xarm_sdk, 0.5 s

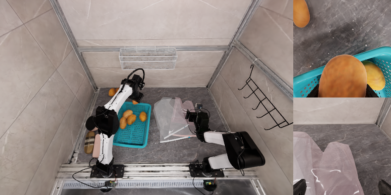R 374 -300 122, 94 -13 -32, -13 -99 5, 92. L 451 135 177, 32 -7 -94, -48 -87 -10, 53. Camera -128 60 879, 65 0 -76, -1 -100 -1
right.set_servo_cartesian([373.7, -300.2, 122.2, 172.0, -71.2, 0.4])
right.set_gripper_position(850)
left.set_servo_cartesian([451.3, 134.7, 176.7, -174.1, -18.5, -30.5])
left.set_gripper_position(486)

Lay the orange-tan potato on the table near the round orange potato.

right.set_servo_cartesian([373.7, -300.1, 122.4, 172.0, -71.2, 0.4])
left.set_servo_cartesian([527.5, 145.4, 170.2, -171.9, -23.2, -23.1])
left.set_gripper_position(446)
